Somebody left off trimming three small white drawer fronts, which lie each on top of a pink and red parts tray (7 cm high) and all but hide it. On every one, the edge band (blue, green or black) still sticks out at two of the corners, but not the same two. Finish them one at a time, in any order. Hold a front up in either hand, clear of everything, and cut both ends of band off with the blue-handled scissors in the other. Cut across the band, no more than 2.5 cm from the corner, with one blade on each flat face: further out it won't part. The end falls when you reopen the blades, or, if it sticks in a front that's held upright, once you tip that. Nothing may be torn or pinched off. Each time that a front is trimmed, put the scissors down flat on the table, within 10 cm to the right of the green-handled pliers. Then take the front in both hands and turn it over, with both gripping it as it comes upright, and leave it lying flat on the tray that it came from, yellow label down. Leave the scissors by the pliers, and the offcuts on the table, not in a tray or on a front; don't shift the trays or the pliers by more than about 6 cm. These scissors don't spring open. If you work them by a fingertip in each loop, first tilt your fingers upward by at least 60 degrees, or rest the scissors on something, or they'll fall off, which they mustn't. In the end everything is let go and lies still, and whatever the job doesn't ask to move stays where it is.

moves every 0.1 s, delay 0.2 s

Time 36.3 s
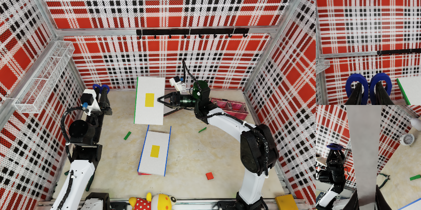C550 R498646378400503506505589546016 L444616367509469595600506493020

R523524505482496500490 L498568496468501508490
R523527506482497499490 L497566493469502507490
R523529506481497499490 L497563488470502507490
R523530506481497499490 L496559485471502506490
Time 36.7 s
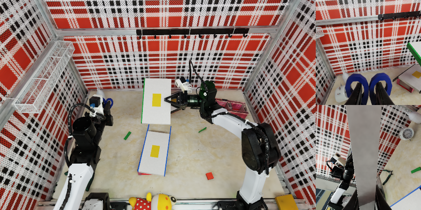C550 R506648380400501504502593536016 L442640368509506599599508491020

R523529506481497499490 L496557483471502506490
R524529505480497499490 L495555482470503506490
R524529505480498499490 L494552481470503506490
R524529505480498499490 L494546480472503505490
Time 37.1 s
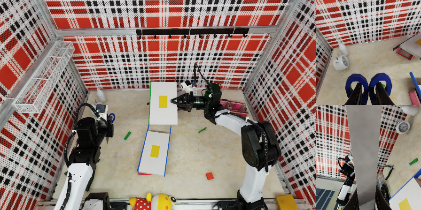C550 R515654382400500501500598522016 L440666363507546589599509487019

R522528504481498499490 L495539478473504504490
R519526503482498498490 L494537478474504504490
R514523502484499498490 L494536477473504504490
R511521502485499498490 L494537475473504503490
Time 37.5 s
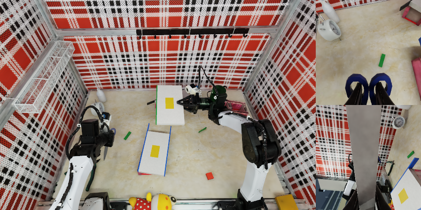C550 R522659383400500500500599511016 L437685355506575566598507483019

R507520502487499498490 L493535475474504503490
R504519502488500498490 L491534476476504503490
R502518503489500498490 L492531481480503503490
R502518503490501498490 L493529485484503503490
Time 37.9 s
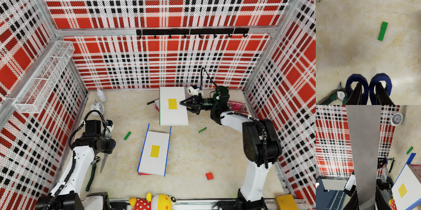C550 R524659383400500498500600507016 L436698347507591542598502479019

R502518503490501498490 L494527491490503503490
R502518503490501498490 L495528494493502502490
R502517503490501499490 L496527496497502502490
R501514503491501499490 L497524501
